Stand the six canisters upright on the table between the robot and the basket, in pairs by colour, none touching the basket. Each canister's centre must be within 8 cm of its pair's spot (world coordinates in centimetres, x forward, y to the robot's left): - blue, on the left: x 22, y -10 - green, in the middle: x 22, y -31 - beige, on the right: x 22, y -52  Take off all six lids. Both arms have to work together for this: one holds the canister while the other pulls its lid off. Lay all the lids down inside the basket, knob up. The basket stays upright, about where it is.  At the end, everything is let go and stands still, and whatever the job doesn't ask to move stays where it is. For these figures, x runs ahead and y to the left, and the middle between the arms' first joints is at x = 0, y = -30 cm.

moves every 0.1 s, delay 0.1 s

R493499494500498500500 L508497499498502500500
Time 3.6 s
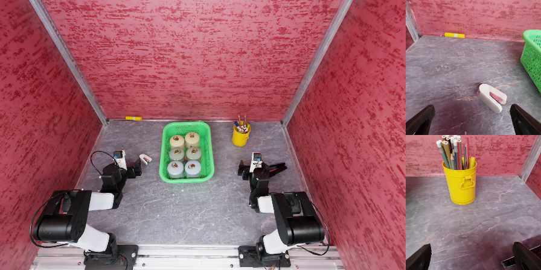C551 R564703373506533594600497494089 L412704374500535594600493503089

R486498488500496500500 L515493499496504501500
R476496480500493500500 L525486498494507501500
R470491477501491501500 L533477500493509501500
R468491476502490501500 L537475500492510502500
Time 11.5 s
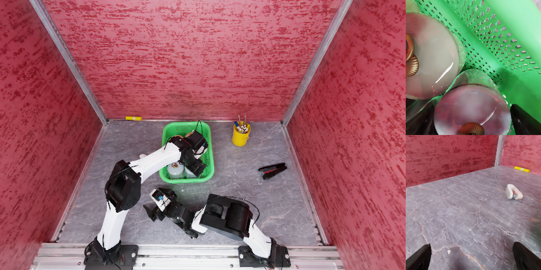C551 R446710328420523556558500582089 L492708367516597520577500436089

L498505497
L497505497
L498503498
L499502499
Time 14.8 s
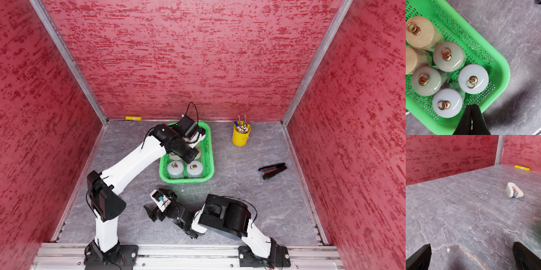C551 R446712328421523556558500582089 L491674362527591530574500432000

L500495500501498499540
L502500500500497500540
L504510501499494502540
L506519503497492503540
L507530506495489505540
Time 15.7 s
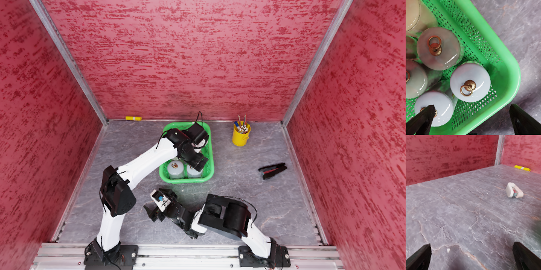C551 R446712328421523556558500582089 L494689362517596523581500442087

L504526508499491501500
L503519506500493501500
L501520504501495501500
L501519503501497501500
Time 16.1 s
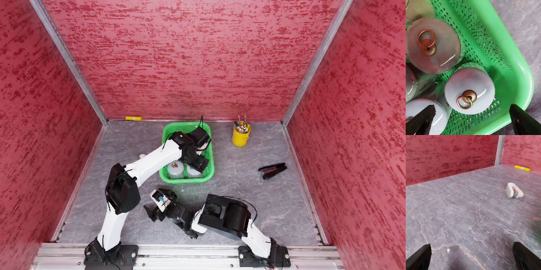C551 R446712328420523556558500582089 L494696364514597522585500448087

L500519503
L501513504
L501509505
L500509504
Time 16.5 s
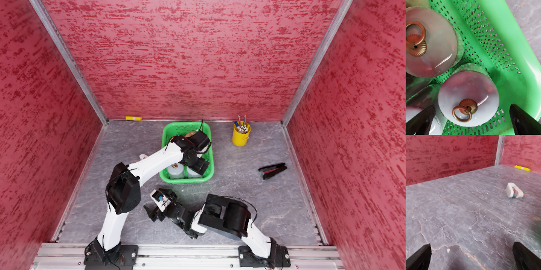C551 R446712328420523556558500582089 L494702364513597521586500448087

L499508504
L498509504
L497509504
L497509504
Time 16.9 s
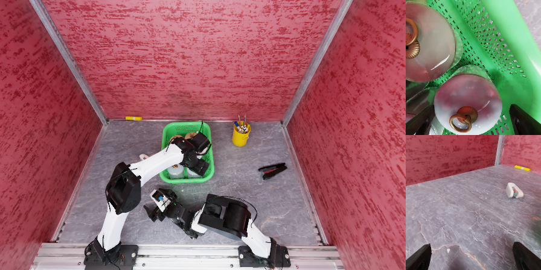C551 R446712328420523556558500582089 L495705364513597522586500448087

L497506504
L498504503
L498501503
L499501502
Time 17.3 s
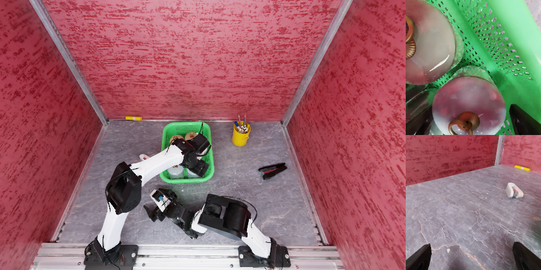C551 R446712328420523556558500582089 L494707364513597522586500449087

L499501502
L499501502
L499501502
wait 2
L498503501
L498506502499499501500
L498507502
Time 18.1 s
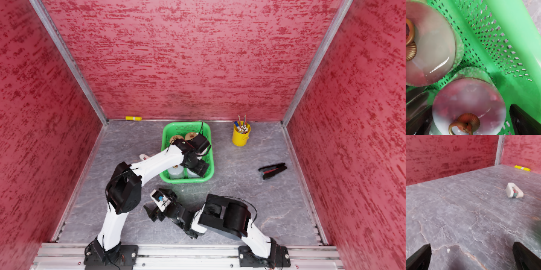C551 R446712328420523556558500582089 L495707364513596523586500449087

L498508503
L497507504498499501500
L497505504
L497502503
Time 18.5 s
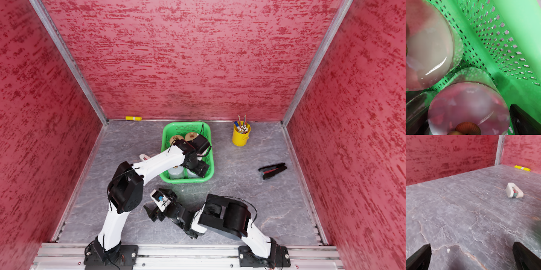C551 R446712328420523556558500582089 L494709365512597522586501449087

L498499503
L499496503
L499496502
L499496503
L499496502
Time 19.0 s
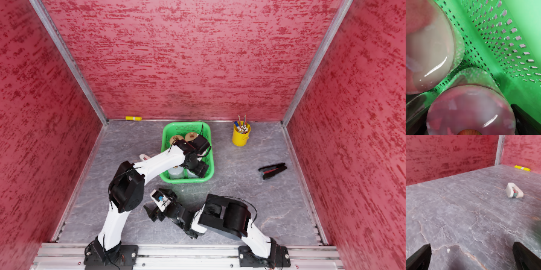C551 R446712328420523556558500582089 L494710365511597521586501449087

L499497501
hold
hold
hold
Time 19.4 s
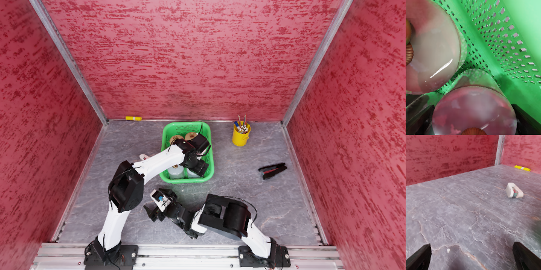C551 R446712328420523556558500582089 L494710366512597522586501450087

hold
hold
L500500500500500500460
L501500500500500500460
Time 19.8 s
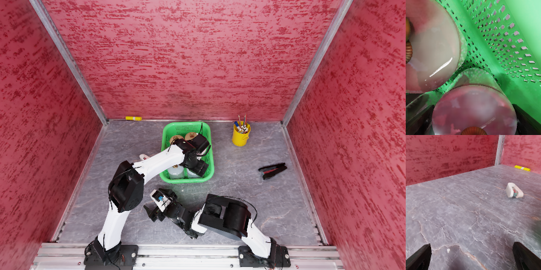C551 R446712328420523556558500582089 L494710365512597521586501450085

L500500501501500500460
L500499501501500500460
L500500501500500500460
L501491500501500500490
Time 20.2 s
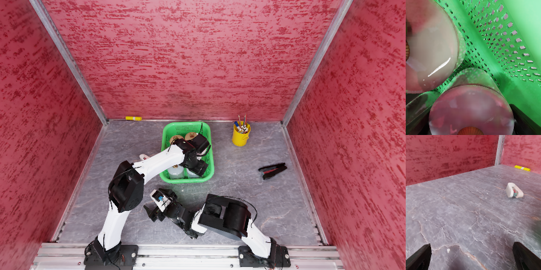C551 R446712328420523556558500582089 L494710365512597521586500450082

L502483500
L502464497
L504446496501500500490
L503429496503500498490
